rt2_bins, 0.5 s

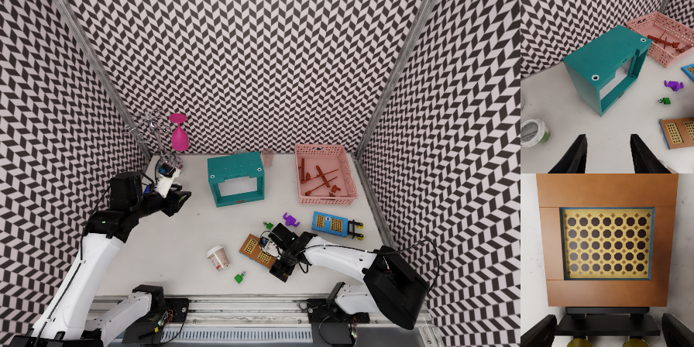R 154 -124 21, 11 21 -97, 87 -49 0, 93. L 296 206 287, 71 -49 -51, -57 -82 0, 38. Camera -119 -55 878, 64 1 -77, 0 -100 -1

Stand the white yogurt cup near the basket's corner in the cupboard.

0 121 118 154 122 133 128 0 125 158 127 129 127 121 149
